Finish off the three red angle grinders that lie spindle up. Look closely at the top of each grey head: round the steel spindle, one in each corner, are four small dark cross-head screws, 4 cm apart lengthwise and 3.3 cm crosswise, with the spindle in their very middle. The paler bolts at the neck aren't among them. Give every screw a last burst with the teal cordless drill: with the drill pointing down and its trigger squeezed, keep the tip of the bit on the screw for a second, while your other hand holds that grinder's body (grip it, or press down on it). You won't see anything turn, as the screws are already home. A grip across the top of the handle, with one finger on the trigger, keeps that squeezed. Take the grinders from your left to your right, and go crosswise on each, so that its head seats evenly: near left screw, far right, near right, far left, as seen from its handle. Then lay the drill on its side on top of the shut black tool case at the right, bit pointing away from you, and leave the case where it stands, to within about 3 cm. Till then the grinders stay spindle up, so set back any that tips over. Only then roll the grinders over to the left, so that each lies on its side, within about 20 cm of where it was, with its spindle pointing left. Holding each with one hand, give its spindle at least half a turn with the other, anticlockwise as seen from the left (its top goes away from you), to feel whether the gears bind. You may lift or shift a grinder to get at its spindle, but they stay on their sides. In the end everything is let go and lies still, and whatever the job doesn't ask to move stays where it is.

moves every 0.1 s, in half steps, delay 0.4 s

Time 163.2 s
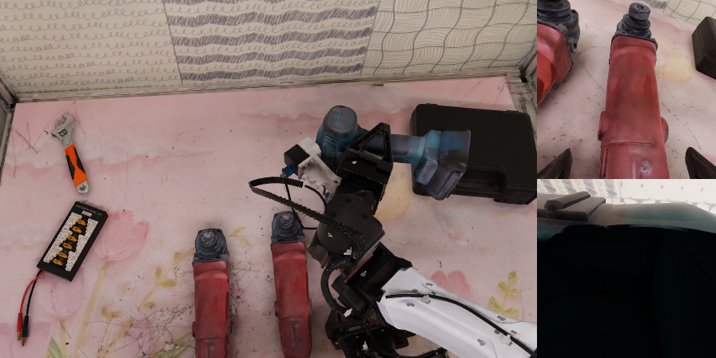C562 R541655348544498590495400500061 L538714307494546589594472520087

R505502482 L512516503494502496500
R503504486 L510516503496502498494
R500504492 L506514502496502498494
R498510496500498498490 L504508500498500500460
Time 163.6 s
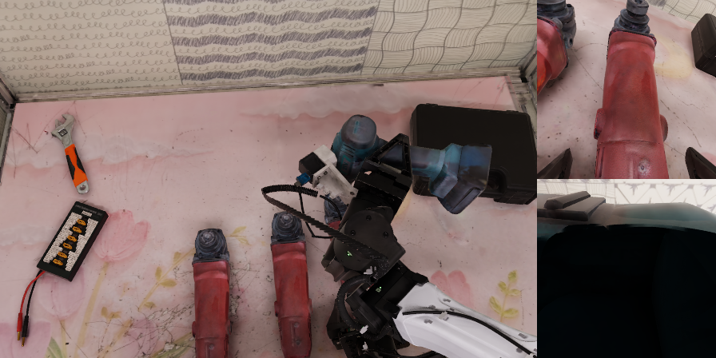C562 R545653343546497589498400498061 L539715307495546589594471520087

R494512500 L502504500498500500460
R492514504498498496490 L500500500500500500460
R490516507496500496490 L502498500500500498460
R487520509 L502498500500500498460
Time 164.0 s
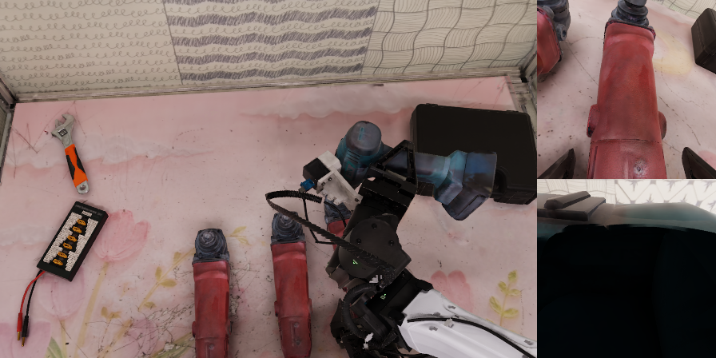C562 R547654341546497589498400498061 L540717307497548588593470520074

R487524511494500496490 L502498500500500498460
R485526511494500496490
R485528513494500494490
R485528513494500494490
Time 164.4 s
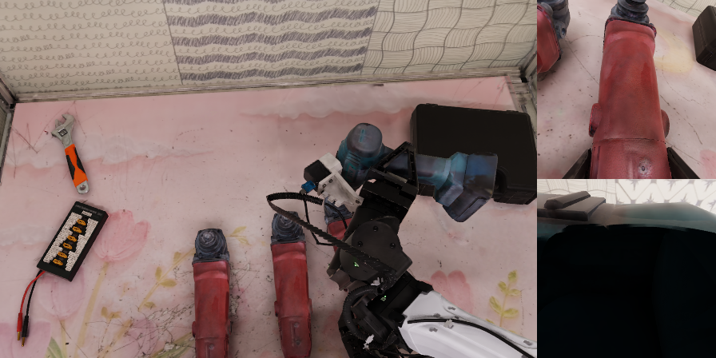C562 R547654341546497589498400497061 L540717307496548588594471520056

R485528513494500494490
R485528513494500494490
R485528513494500494490
R487524511494500496490
R492508508
R496492504
R498488502
R500494500
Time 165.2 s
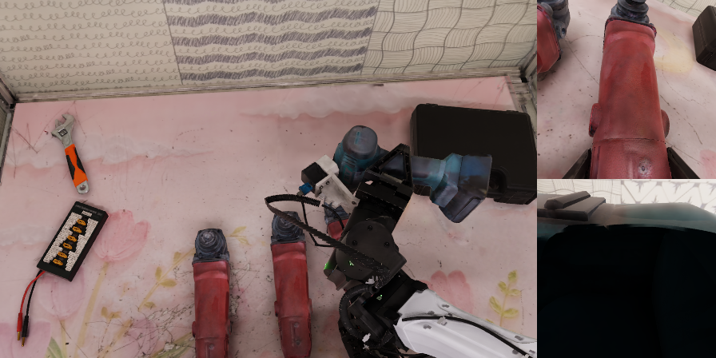C562 R546658342546498589496400500061 L540717307496548588594471520056

hold
hold
hold
hold
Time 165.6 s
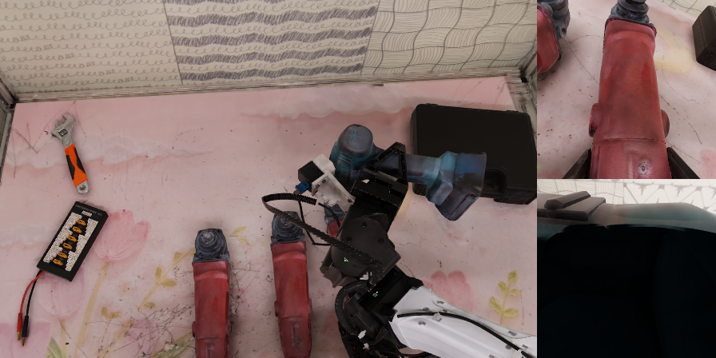C562 R545658343546498589495400500061 L540717307496548588594471520056

hold
hold
R500502498
R500504498500500498490
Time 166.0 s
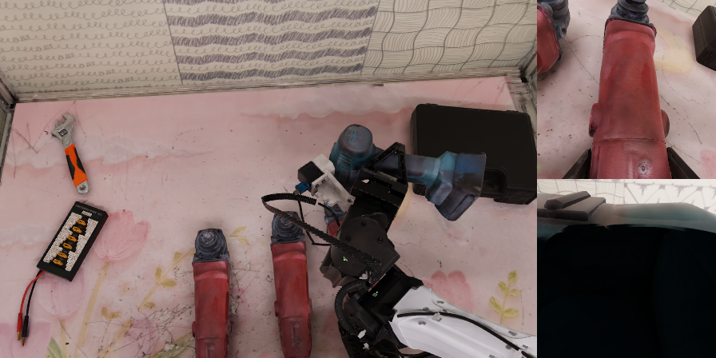C562 R545658343546498589496400500061 L540717307496548588594471520056

R500508498
R500512498498500496490
R498514500
R498518502496500496490
R496522502496500496490
R496526504494500494490
R494528504494500494490
R494528504494500494490
R494528504494500494490
R496528504494500494490
R496530504494500494490
R496534502494500492490
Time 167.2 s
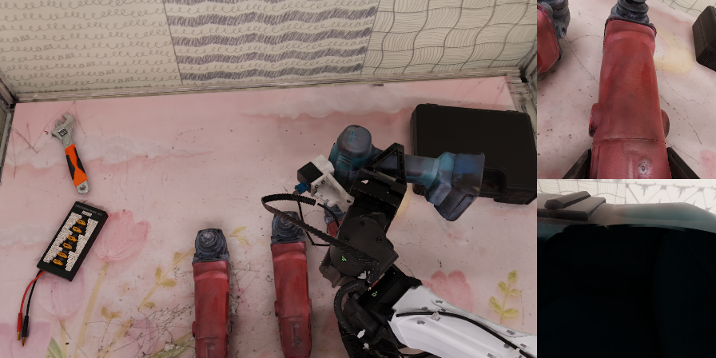C562 R545659343546499589495400501061 L540717307496548588594471520056

R498534502492500492490
R498532500494500492490
R500528498494500494490
R500530498494500494490
